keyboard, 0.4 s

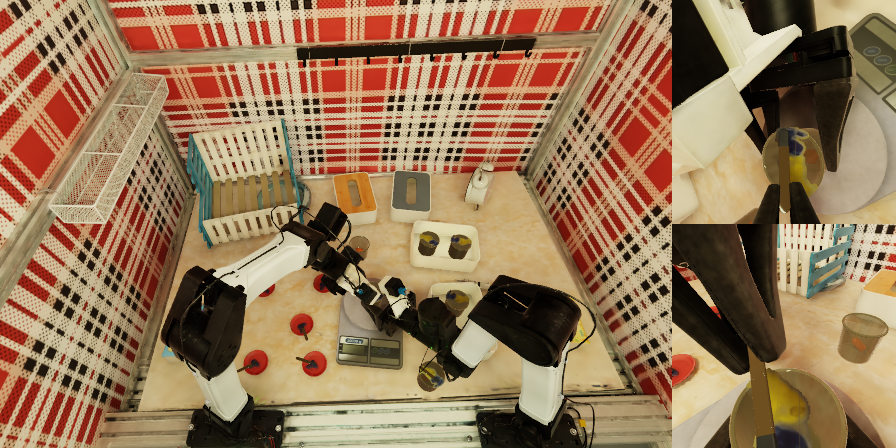R 70 811 408, -71 22 67, 68 0 73, 52. L 45 751 409, 64 76 -5, -62 48 -62, 5. Camera 885, -2 79 62, 100 3 0

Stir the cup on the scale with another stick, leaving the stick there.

R> x5 L> a11 f12 w5 k2 q2 j1 x5
